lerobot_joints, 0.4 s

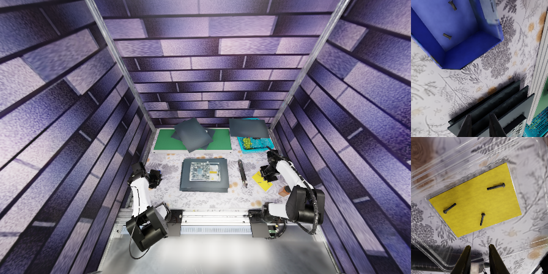R joints -8 79 51 -62 0 69, 210 -335 83, 0 0 -100, -98 -21 0, 21. L joints 33 61 40 -55 25 -46, 208 357 111, 43 -22 -88, 86 -20 47, 20. Camera -99 47 920, 63 1 -78, 0 -100 -2
{"right_j1.pos": -7.9, "right_j2.pos": 79.0, "right_j3.pos": 50.7, "right_j4.pos": -62.4, "right_j5.pos": -0.1, "right_j6.pos": 68.9, "right_grip.pos": 22, "left_j1.pos": 33.1, "left_j2.pos": 61.3, "left_j3.pos": 40.5, "left_j4.pos": -54.7, "left_j5.pos": 25.0, "left_j6.pos": -45.7, "left_grip.pos": 21}

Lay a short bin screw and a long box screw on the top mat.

{"right_j1.pos": -7.9, "right_j2.pos": 79.0, "right_j3.pos": 50.7, "right_j4.pos": -62.4, "right_j5.pos": -0.1, "right_j6.pos": 68.9, "right_grip.pos": 23, "left_j1.pos": 26.2, "left_j2.pos": 71.9, "left_j3.pos": 49.2, "left_j4.pos": -53.2, "left_j5.pos": 1.6, "left_j6.pos": -66.7, "left_grip.pos": 20}
